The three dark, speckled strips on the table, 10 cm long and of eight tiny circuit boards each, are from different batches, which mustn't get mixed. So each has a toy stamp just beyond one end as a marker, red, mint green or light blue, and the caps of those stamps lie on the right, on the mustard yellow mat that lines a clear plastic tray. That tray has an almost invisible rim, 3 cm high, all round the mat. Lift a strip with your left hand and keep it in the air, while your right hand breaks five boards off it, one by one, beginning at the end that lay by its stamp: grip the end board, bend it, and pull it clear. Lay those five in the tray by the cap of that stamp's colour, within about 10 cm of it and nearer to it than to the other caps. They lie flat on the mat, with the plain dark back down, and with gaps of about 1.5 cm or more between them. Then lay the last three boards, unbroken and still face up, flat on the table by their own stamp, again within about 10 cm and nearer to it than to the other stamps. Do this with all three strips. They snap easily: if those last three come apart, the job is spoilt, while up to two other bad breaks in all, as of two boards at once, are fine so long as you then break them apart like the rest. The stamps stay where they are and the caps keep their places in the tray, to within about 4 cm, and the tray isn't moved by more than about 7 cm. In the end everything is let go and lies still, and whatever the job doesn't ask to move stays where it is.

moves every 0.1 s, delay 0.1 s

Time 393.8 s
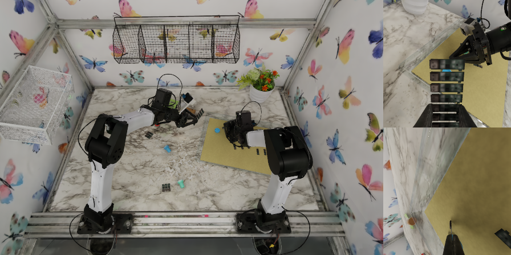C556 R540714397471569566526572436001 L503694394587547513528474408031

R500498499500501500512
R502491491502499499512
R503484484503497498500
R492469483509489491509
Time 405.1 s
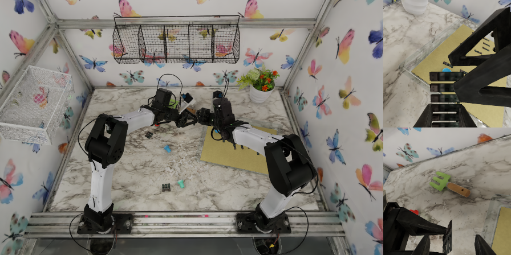C556 R509684398457553573587547517050 L503694394587547513528474408031

R500500500495505509460
R500499500490511517460
R499500499491510516469
R499500499493507512490
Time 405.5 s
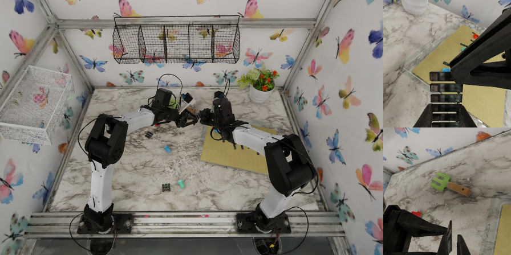C556 R509684398457553573584553511006 L503694394587547513528474408031

R499500499496504507500
R500499500498502505500
R499500499498501503500
R499500499493507512499
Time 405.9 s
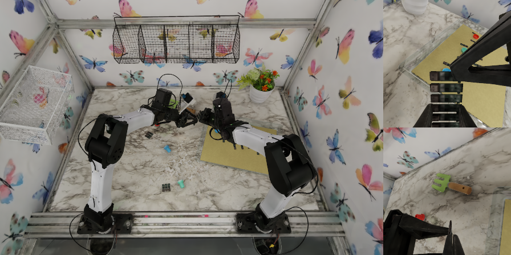C556 R509684398457553573582558506001 L503694394587547513528474408031

R498499499487513522499
R499499500482519530499
R499499500480522534500
R504491507488523530500
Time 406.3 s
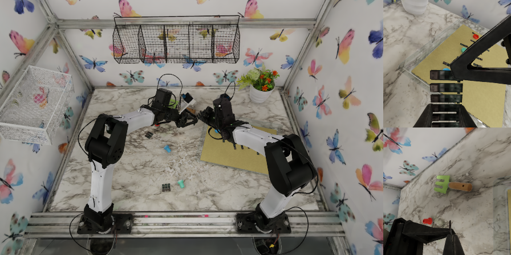C556 R510684398458553573570571489001 L503694394588547513528473408031

R508483514497523524500
R520491512501521518500
R533501508501521515500
R539529485491518511500
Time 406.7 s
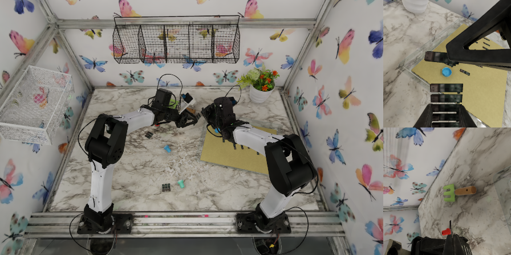C556 R513682401462548579547583471001 L502694394587547513529473408031

R542550466481516509500
R537557456477513508500
R532558454476510508500
R524556463480507506500
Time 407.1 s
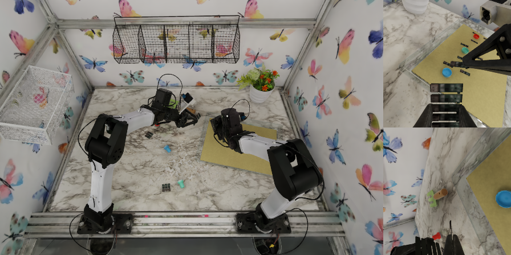C556 R524696391470558575533581451001 L503694394587547514529473408031

R517553471484505504500
R508540482490502503500
R504533490494501502500
R503522494497500501500
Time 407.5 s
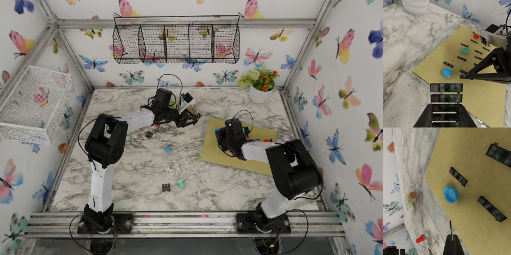C556 R529709384471568567527573438001 L503694394587547514529474408031

R503513496
R503509496
R504509495
R504511494
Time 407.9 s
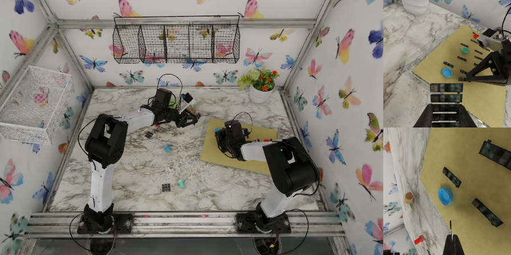C556 R529711384470567568526574438001 L503694394587547514528474408031

R504511494
R504510494
R502507496
R501504498
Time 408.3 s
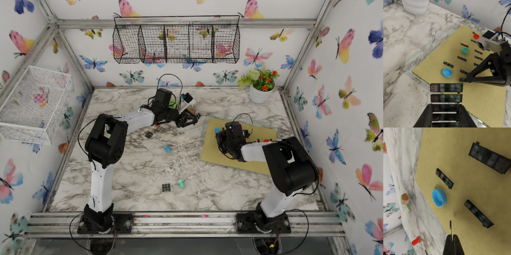C556 R529713383470568567526573437001 L503694394587547514528474408031

hold
hold
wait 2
R501500499500500499514
R501499498500500499512
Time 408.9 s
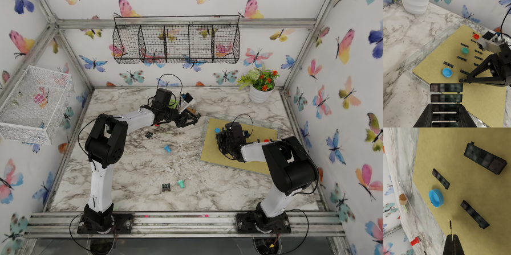C556 R530713382470569566526573436002 L503694394587547514528474408031

R503492492501498498512
R504485486503497497500
R496471491509489490509
R487459501516481484507
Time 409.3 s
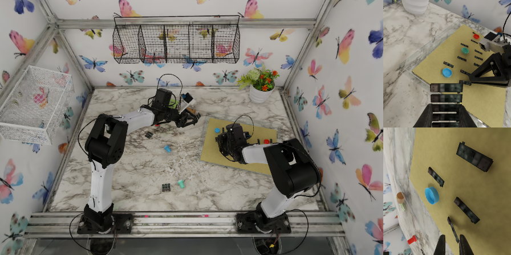C556 R530712380470569566529572437017 L503694394587547514528474408031

R477450512522475478511
R470443518525472475508
R468434521528470474512
R469430520530470473508
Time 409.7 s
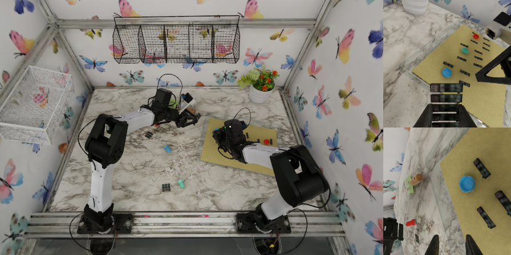C556 R524701382466563570554574461031 L503694394587547514528474408031

R470432517530471473511
R470435514529472473507
R472440510526475476508
R474444508524477479505
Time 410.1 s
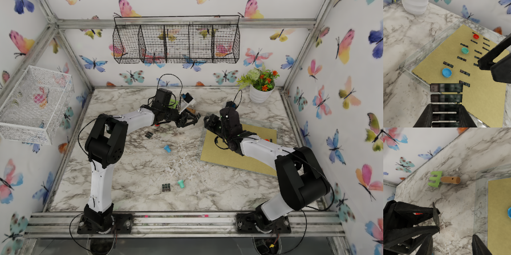C556 R515683389460552575578563498045 L503694394587547513528474408031

R476465512517484486500
R477485517510489492500
R480501524506494497500
R483507529504496499500
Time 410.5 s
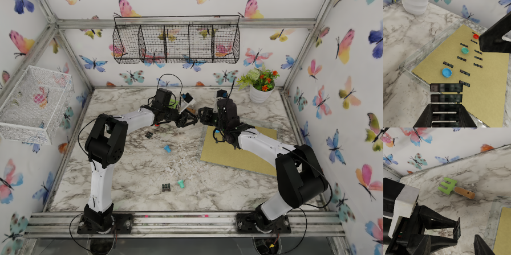C556 R510676394456547576585550519048 L503694394587547513528474408031

R491514515500499499500
R496516501497500498500
R498507497
R499503497
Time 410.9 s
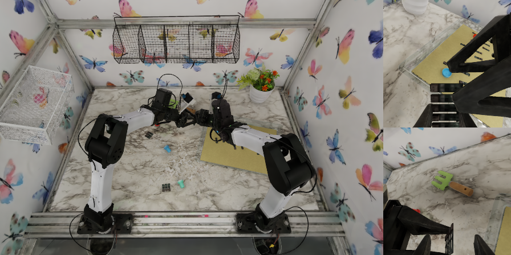C556 R508685397456552573586547518048 L503694394587547513528474408031

R499501498
R498500499
R498500498
hold
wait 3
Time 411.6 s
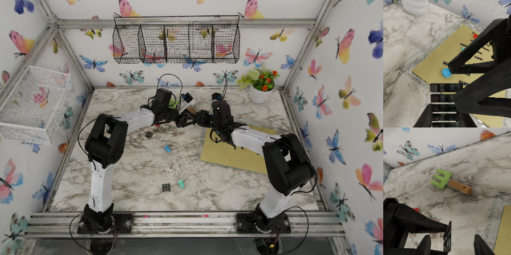C556 R508686397456553573586547518048 L503694394587547513528474408031

hold
hold
R499499499494506508478
R498500499489511516478
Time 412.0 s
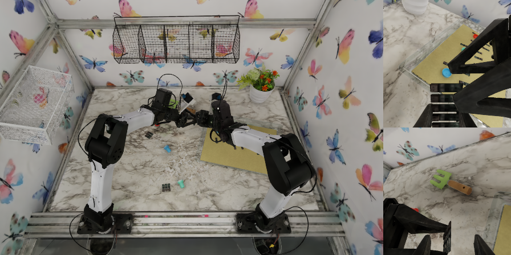C556 R508686397457553573586547517043 L503694394587547513528474408031

R499500500490510515476
R499498501494507510487
R500498501497504506493
R500498501499502503500
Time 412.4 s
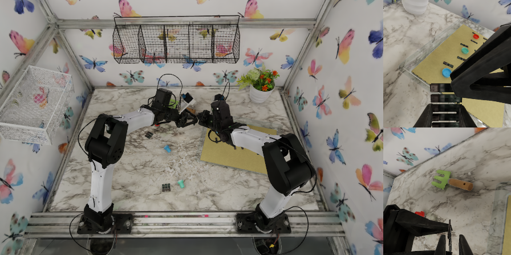C556 R508686396457553573581558506014 L503694394587547513528474408031

R500498501
R500498501
R500498501500500501486
R500498501500500500486
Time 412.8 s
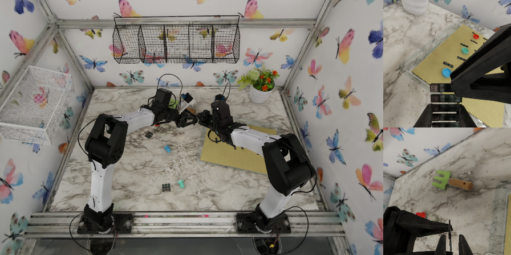C556 R508686396457553573580560504009 L503694394587547513528474408031

R500498501
hold
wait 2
R500498501495506510500
R500498501489513519500
